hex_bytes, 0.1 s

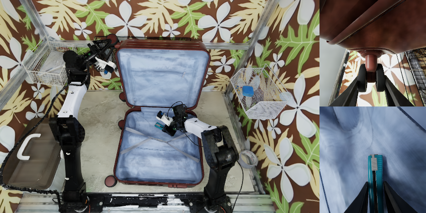R 40 850 501, -51 80 30, 52 1 85, 30. L -229 416 702, 80 -32 52, 1 85 52, 46. Camera 899, 1 79 62, 100 -1 0

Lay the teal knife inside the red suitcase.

7E17FD81B8087E87F0BFC800800800800800800937
